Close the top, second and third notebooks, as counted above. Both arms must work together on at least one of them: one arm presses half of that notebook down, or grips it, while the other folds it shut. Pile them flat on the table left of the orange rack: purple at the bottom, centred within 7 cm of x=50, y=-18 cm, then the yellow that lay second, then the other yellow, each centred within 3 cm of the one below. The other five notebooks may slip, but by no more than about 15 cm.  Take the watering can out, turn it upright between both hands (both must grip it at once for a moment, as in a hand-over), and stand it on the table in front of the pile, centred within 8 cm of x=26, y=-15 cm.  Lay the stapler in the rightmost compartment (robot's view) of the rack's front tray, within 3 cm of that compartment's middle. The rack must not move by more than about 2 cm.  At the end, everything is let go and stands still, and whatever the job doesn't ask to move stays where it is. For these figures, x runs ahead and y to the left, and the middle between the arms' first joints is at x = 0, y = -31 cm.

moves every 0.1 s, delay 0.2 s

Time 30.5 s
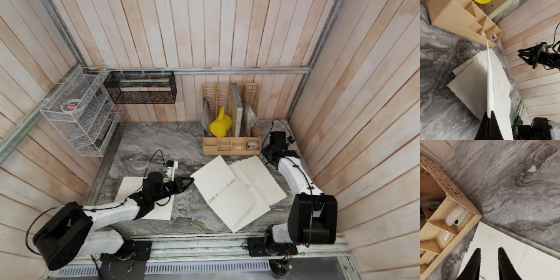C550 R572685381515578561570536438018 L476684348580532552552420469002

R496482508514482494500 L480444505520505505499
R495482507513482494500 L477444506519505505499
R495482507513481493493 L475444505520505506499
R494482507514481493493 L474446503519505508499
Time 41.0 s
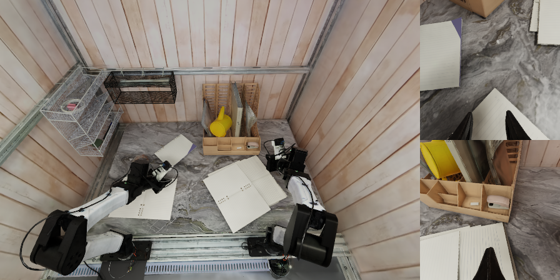C550 R566683377469553579595515527000 L447700358548570553569507428040

L530480506487493477505
L531479507487493477505
L531479508487493477500
L532479507487494477500
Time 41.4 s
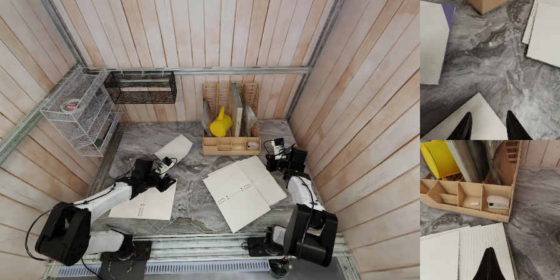C550 R566683377469553579595515527000 L452701357554572544576481438045

L532480507487494477500
L532480507488494477500
L532479507488494477500
L532478509489493476500
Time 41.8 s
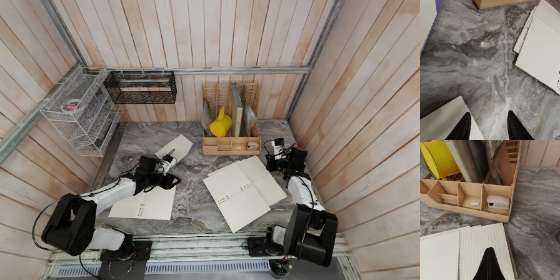C550 R566683377469553579595515527000 L458702356562571534576456453045

L534477511490493476506
L534477512490493475506
L534477511490494475500
L533477511490494475500
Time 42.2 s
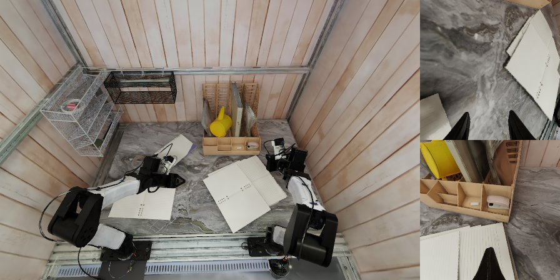C550 R566683377469553579595515527000 L464703355569567527572436473050

L533479510490494476500
L533481508490494476500
L532484507490494476500
L530485505490494477500
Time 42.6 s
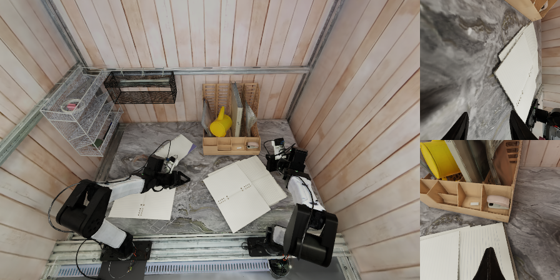C550 R566683377469553579595515527000 L470704356577559523561421495050

L530487506492495478500
L530487507495496480500
L528490509500498483500
L524491510505500487500
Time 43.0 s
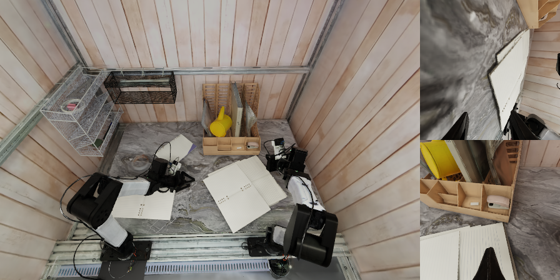C550 R566683377469553579595515527000 L476708356583552521549414516050

L521490510508501489500
L518488509510502491500
L516490508510502492500
L514493506509502494500
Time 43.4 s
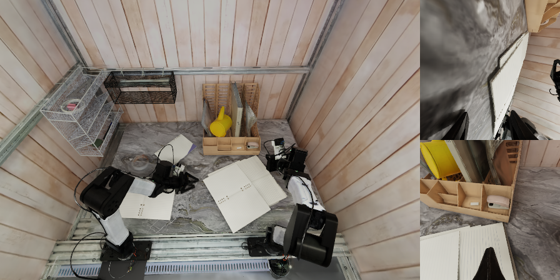C550 R566683377469553579595515527000 L480711357586547521543412520050

L511493505508502495500
L510496505507502497500
L510499504506501497505
L510502504506501498500
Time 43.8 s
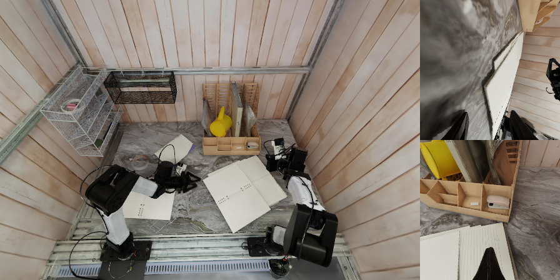C550 R566683377469553579595515527000 L482711358587543522540410517050

L508502503505501498500
L506503501503501499500
L504503501
L504503500
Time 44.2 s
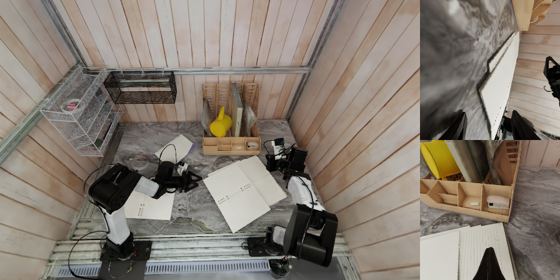C550 R566683377469553579595515527000 L484710359589540522538409514054

L504503500
L503503500
L503503500
L502503500
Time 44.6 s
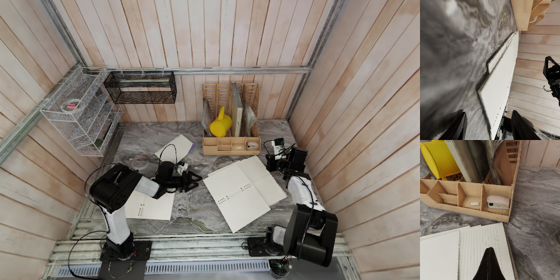C550 R566683377469553579595515527000 L484710359589540522538408513054

L502503500
L507503501
L513503503
L517503504
L518503505
L517503505
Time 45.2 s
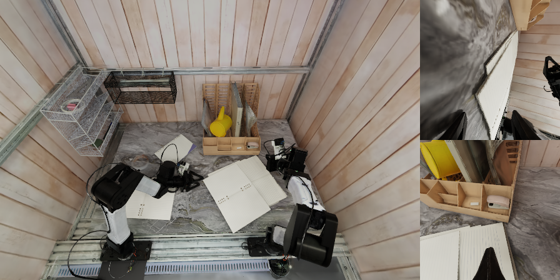C550 R566683377469553579595515527000 L487710360589539522537408512054

L516503505
L512504504
L510504504
L509504503
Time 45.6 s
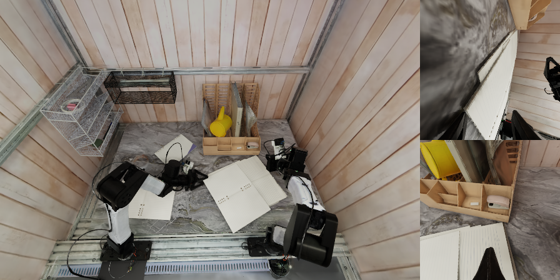C550 R566683377469553579595515527000 L492710361589539521538408512054

L510504503
L509504502
L505507501501499501473
L501510500501499501473
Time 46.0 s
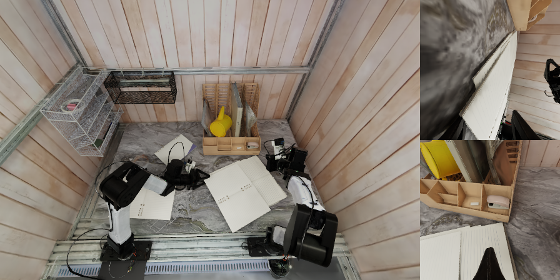C550 R566683377469553579595515527000 L494710362589539522538408512054

L501505500502500500460
L502498500503501499471
L503494501504501498486
L503494501504501498494
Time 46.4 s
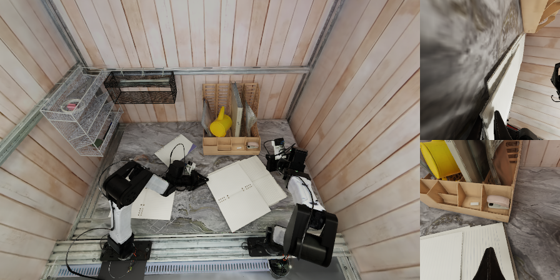C550 R566683377469553579595515527000 L493714362587543522540410516007

L503494501504501498494
L503494500505501498494
L503494501504501498494
L503494501504501498494
L503495500504501499494
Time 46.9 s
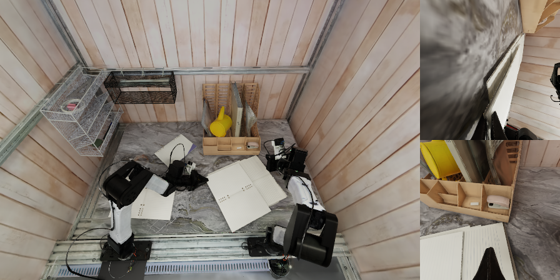C550 R566683377469553579595515527000 L493714362588542523540410516007

L502496500503501499494
L501498500
hold
hold
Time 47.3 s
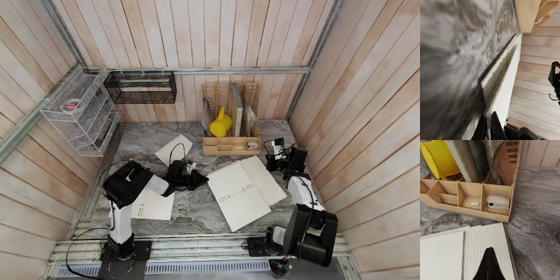C550 R566683377469553579595515527000 L494713362588541523539409513006

hold
hold
hold
L499486499503500494494
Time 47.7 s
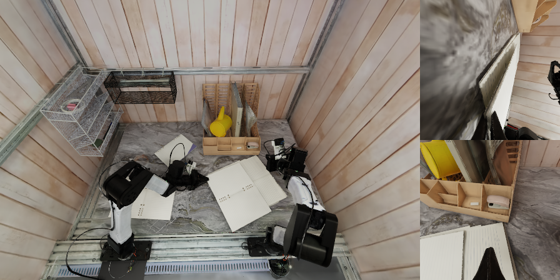C550 R566683377469553579595515527000 L494713362588540523539409512006

L497471499506500488494
L491460498512500488494
L487449499517500489495
L482440500523500492495
L478436502528500495496
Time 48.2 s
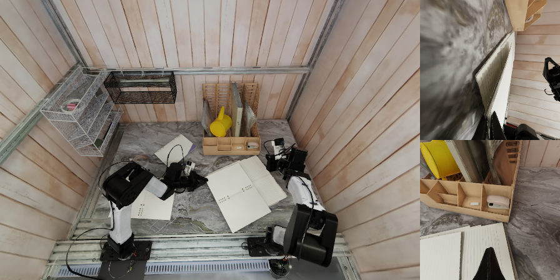C550 R566683377469553579595515527000 L492709360590534526534406507005

L475440503530499497500
L473445503531498499500
L472449502530497502500
L472448501530497502500
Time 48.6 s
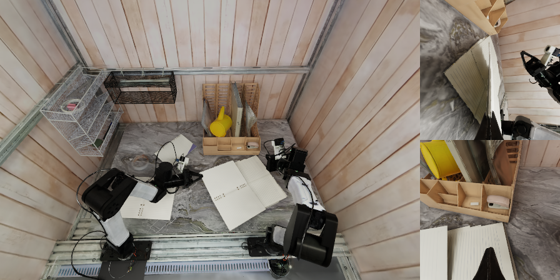C550 R566683377469553579595515527000 L485694358591524533531407483002

L481456503524498501499
L478458502522498503499
L475461501521498505499
L476464500518498504499
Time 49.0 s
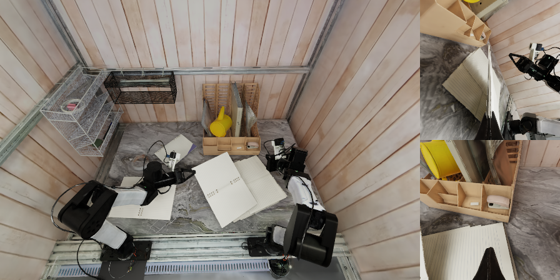C550 R566683377469553579595515527000 L479683358590520539535414463002

L474461499519498506499
L472463496517498508499
L472466496515498508499
L471461496517498509499
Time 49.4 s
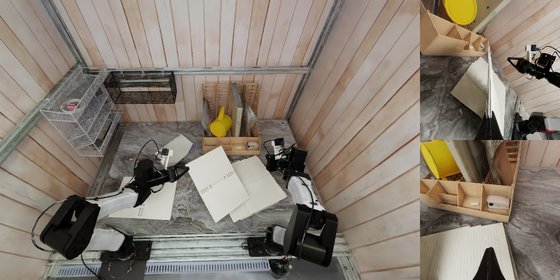C550 R566683377469553579595515527000 L470676357587520546543424452002

L470460496517498510499
L473461497516498510499
R486502498 L472457496518498510499
R471504496 L472458495518499510499
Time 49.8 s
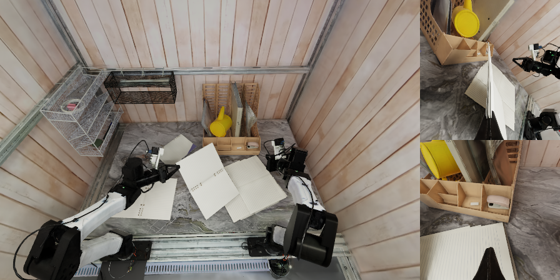C550 R566683377469553579595515527000 L460668356582523553554436445002

R464505495500499501500 L472460495517499510499
R463501496 L472457494518499510499
R467499499503503501500 L472455492518499510499
R469499500503504501500 L473456492518499510499
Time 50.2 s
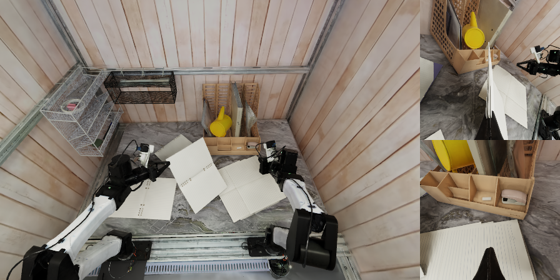C550 R554686374465555576593516532000 L451661356577526559563450440002

R468499500503504502500 L475457494519500510499
R469498501504505502500 L478458496519501511499
R470497501504505502500 L482461497518501511499
R469497501504505502500 L489464504519501511499
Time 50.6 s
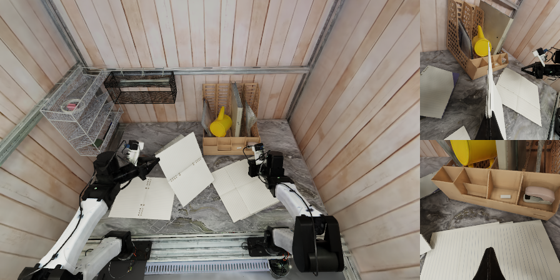C550 R541689372463555574593517534000 L442654356571527565570466437002

R468496502505506502500 L496467512520502512499
R470498503504506503500 L498471517519501511499
R469501503503506503500 L502474527520500512499
R469502503503506503500 L507474534522500513499
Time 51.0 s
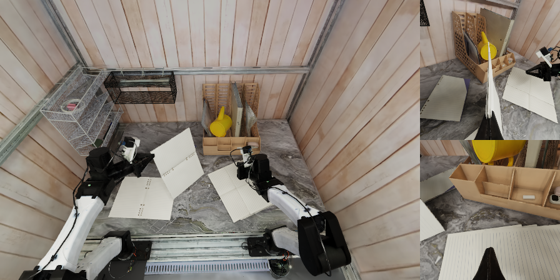C550 R527690370460554574591518537000 L440650359569528567572481434002

R469500503503505503500 L510471537523500513499
R467499503504505503500 L504472539523499511499
R467498504504506504500 L498471540523499509499
R467495505505505504500 L495470538522499508499
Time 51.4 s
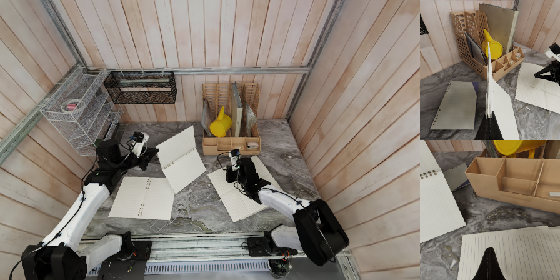C550 R516694367460555573591518537000 L443653368567532567572497430002

R465491508505505505500 L487473538520499505499
R462487510506506506500 L479476536518499502499
R463487510506505506500 L476477533516499500499
R464490512506505506500 L475480532514501499499
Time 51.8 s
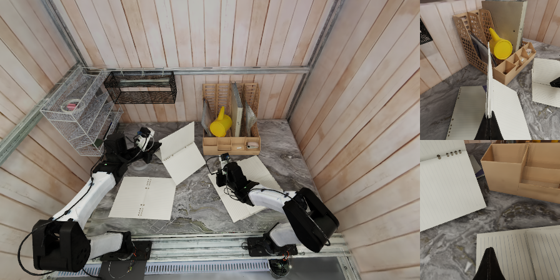C550 R504698365459556572591518538000 L441657379564532570572507431002

R466492514505505505500 L478480530513503497499
R467492515505505505500 L479480528512503497499
R467492518505504505500 L479485527511503496499
R469493520505504505500 L479487527510503496499
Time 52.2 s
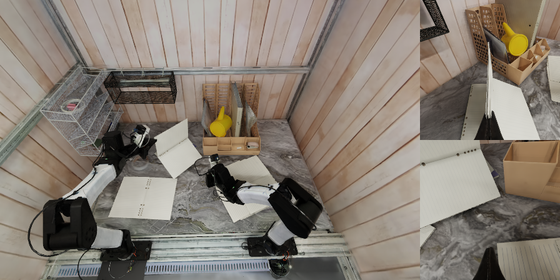C550 R492699366458555572591519538000 L432663389562531572574506433002

R471494521504504505500 L480487526509503495499
R471496524504504505500 L479491527508503495499
R470497527504503505500 L479493526508503494499
R474497525504503504500 L482490523508502495499
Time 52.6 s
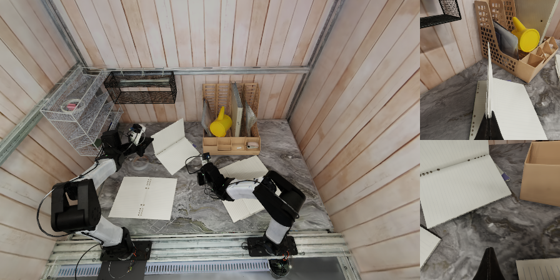C550 R483701370458554573591519538000 L425671396564530571574502433002

R474498529503503504500 L483494521506502494499
R474499533503503504500 L484496521505502493499
R478498531503502503500 L486491518506502494499
R479503532502502502500 L486495516504501494499
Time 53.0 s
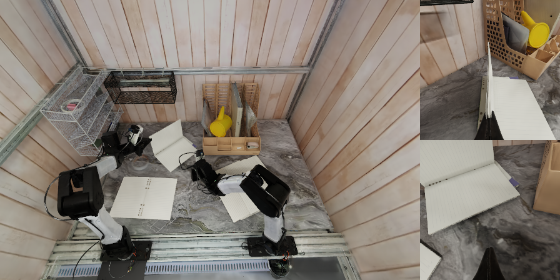C550 R474703378458552574590520538000 L420678402565529570573497432002

R480505535502502502500 L487499515503501494499
R482504532 L488500514502500494499
R482509531 L488507512500499494499
R481511532 L488513510498498495499
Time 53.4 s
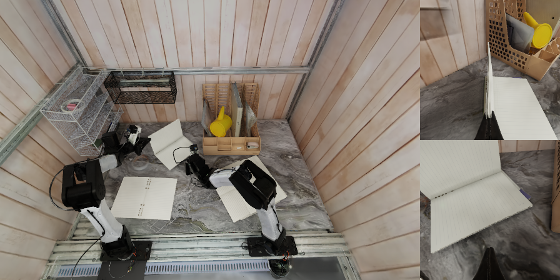C550 R467705387458550575591522536000 L418682405569524569571495430002

R485508526 L490511509498498496499
R487511524 L492507507497497497499
R488514523 L493505505496497498499
R483516527 L493504504495496498499
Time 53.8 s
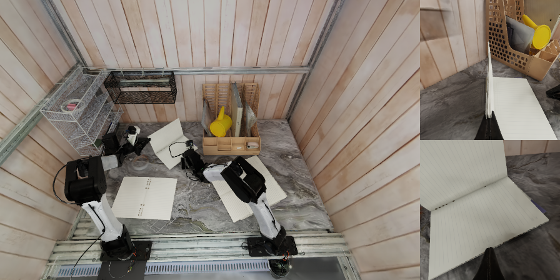C550 R462707395458550576591523536000 L417684407571521568570495429002

R486518525 L492504504495496498499
R492515517 L493504504495496498499
R496514511 L493504504496496498499
R497513509 L494504504497497499499
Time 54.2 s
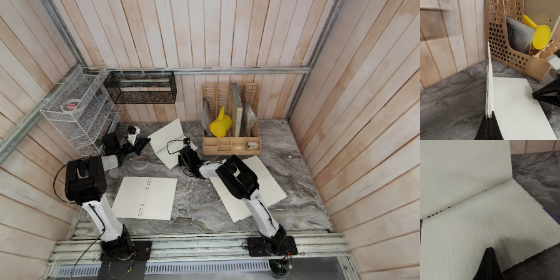C550 R457712402458550576591523536000 L416684407571521568570494429002

R497515508 L494504503497497500499
R499516507 L495504502498498500499
R499511506 L496504501
R501514504500500499500 L496504501
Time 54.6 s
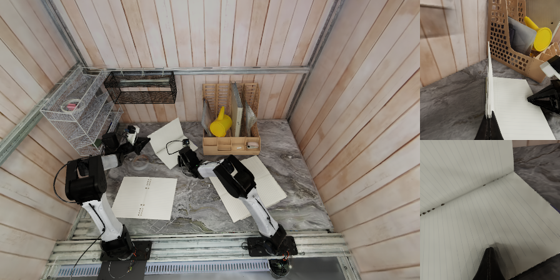C550 R456715403458550575591522536000 L416684407570521568571491430002

R502516502499500498500 L496503501
R504519501498500497500 L497503501
R505522500497500496500 L497503501
R505522500497500496500 L498502501
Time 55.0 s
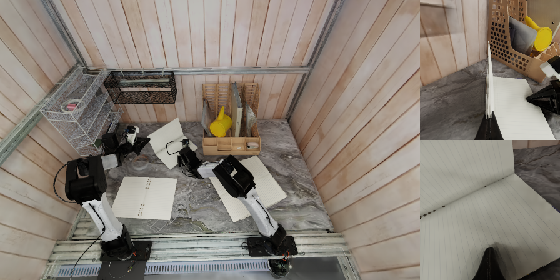C550 R456715403457549576590523536000 L416684407570521568571490430002

R505522500497500496500 L498501501
R505522500497500496500 L498501501
R505521500497500496500 L498501501
R505522500497500496500 L498501501
R506521499496500495500
R506521498496500495500
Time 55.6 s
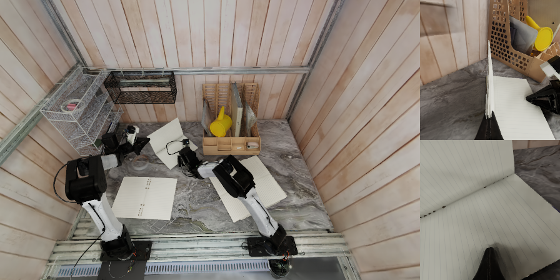C550 R456715404457548576590523536000 L415684407570521568571490430002

R507521497495500495500
R507521497495500495500
R507521496495500495500
R508520496495500495500
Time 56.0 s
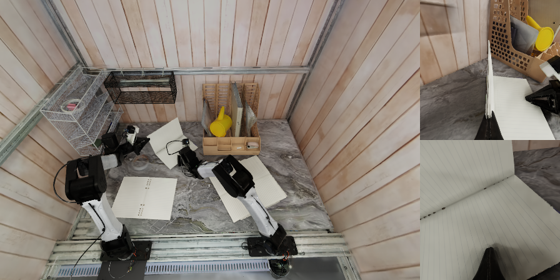C550 R455715404457548576590523537000 L415684408570522568571490430002

R508520496495500495500
R508520496495500495500 L506501494506499507499
R508520495495500495500 L513501488512499513499
R508520495495500495500 L518503482517499518499
R508520495495500495500 L521504480520499521499
R508521495495500495500 L521507480520500521499
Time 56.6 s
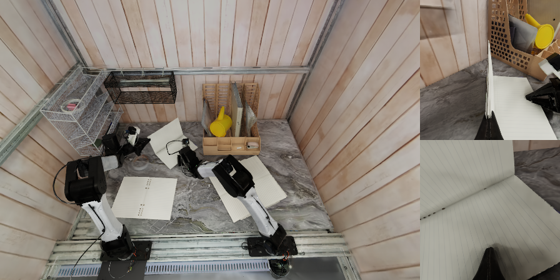C550 R455715405456548576590523537000 L418684405568521570572501430002

R507519495496501495500 L520509481520500521499
R507519495496501495500 L520511481520500521499
R507519495496501495500 L519513482520499522499
R507519495496500495500 L518515482520499522499
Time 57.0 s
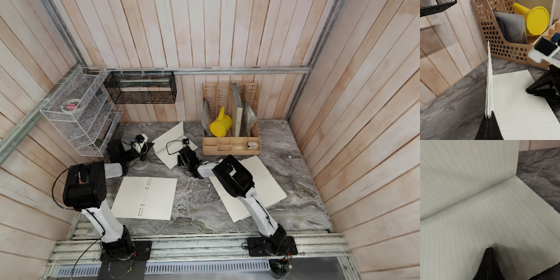C550 R455715405456548576590523537000 L424686399564520574568530433002

R507519494495500495500 L517516483519498521499
R507519494495500495500 L516517484519498521499
R507519494495500495500 L514518485518498520499
R507519494495500495500 L512519488517498519499
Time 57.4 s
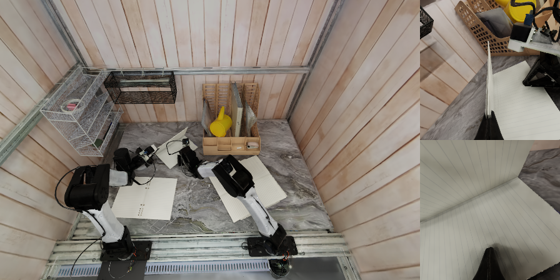C550 R455715405456547577590523537000 L431690393561517578558558442002

R507519494495500495500 L510517490515498517499
R507519494495500495500 L507515492513498514499
R506519493495500495500 L504510495508498509499
R506518493495500495500 L502508497506498507499
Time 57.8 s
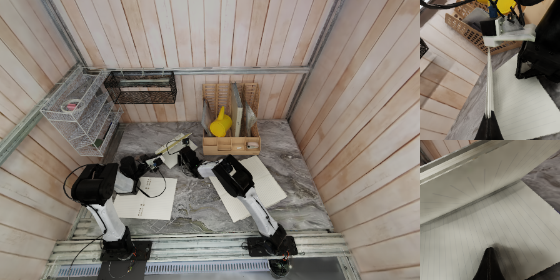C550 R455715405456547577590523537000 L435696389558514580545577454002

R506518493495500495500 L502507497505498506499
R506519493495500495500 L502508497505498506499
R506519493495500495500 L502508497505498506499
R506518493495500495500 L502507497505498506499
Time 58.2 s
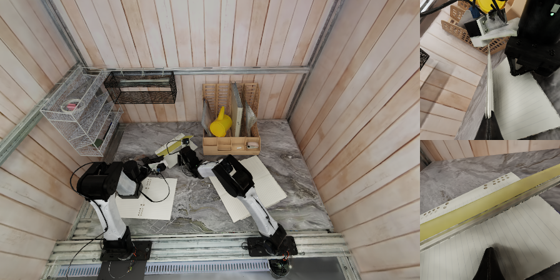C550 R455715405456547577590523537000 L436699388557512581539583460002

R506518493495500495500 L502507497504498505499
R506518493495500495500 L501504498503498503514
R507518493495500495500 L500502499501498501514
R506518493495500495500 L500499499500498500511
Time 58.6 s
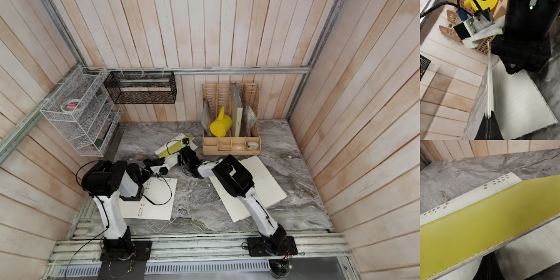C550 R455715405456547577590523537000 L436702387556512582533588465004

R506518493495500495500 L509486496504505498500
R506518493495500495500 L516480494506509497500
R506519493495500495500 L518478493507511496500
R506518493495500495500 L519478493507511496500
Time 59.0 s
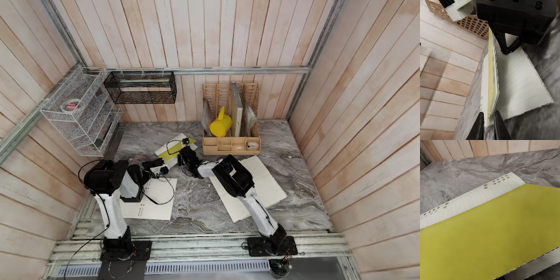C550 R455715405456547577590523537000 L432708389545519587535586464014

R506519493495500495500 L517479493506510496500
R506518493495500495500 L514483494505509497500
R506518493495500495500 L512486495503507498500
R506518493495500495500 L509491497502505498500
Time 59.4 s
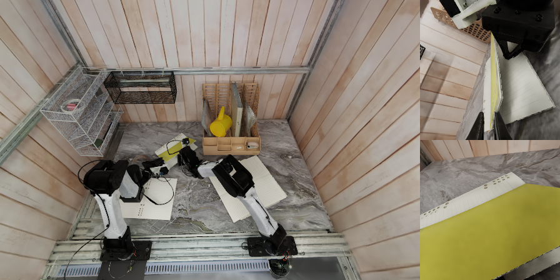C550 R455715405456547577590523537000 L433705388549515586535587465014

R506518493495500495500 L506495498501503499500
R506519493495500495500 L502500499
R506518493495500495500
R506519493495500495500 L499502501
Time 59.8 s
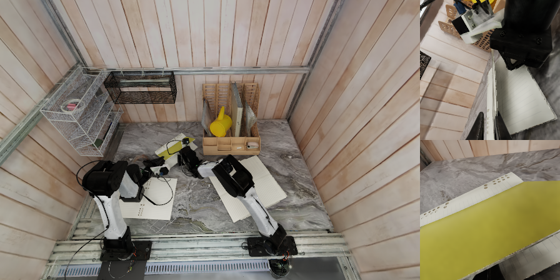C550 R455715405456547577590523537000 L436702387554512583534587466014

R506518493495500495500 L498502501
R506518493495500495500 L498502501
R506518493495500495500 L498502501
R506518493495500495500 L499502501
R506519493495500495500 L498502501
R506518493495500495500 L498502501
R506518493495500495500 L499502501
R506518493495500495500 L499502501
R506518493495500495500 L499502501
R506519493495500495500 L499502501
R506518493495500495500 L499502501
R506518493495500495500
R506518493495500495500
R506518493495500495500 L500508500493500505512
R506518493495500495500 L500515500486500509512
R506512494496500496500 L497517497483500512515
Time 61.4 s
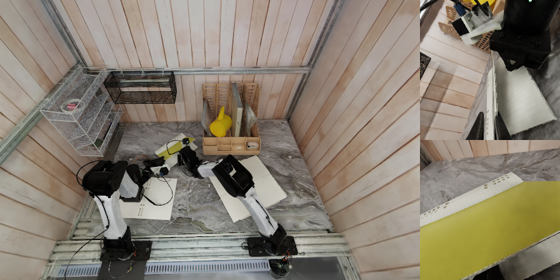C550 R455715405456547577590523537000 L436703387554513583534587464019

R505505495497500497500 L496515494483500513509
R504499496497500497500 L490518480486501509505
R503493497498500498500 L484518469489501506500
R509492488 L484508460493502503500
